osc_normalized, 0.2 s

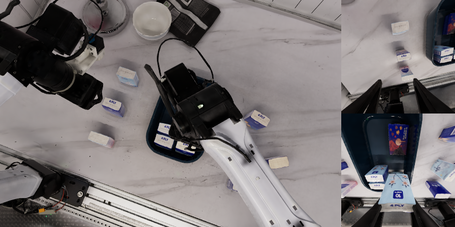R 241 -21 139, -2 0 -100, 0 -100 0, 41. L 247 249 173, 7 -11 -99, -16 -98 10, 64. Camera 145 0 751, 20 7 -98, 34 -94 0

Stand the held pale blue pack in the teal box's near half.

[0.008, 0.000, -0.095, 0.004, -0.008, 0.004, 0.21, 0.000, 0.000, 0.000, 0.000, 0.000, 0.000, -0.46]
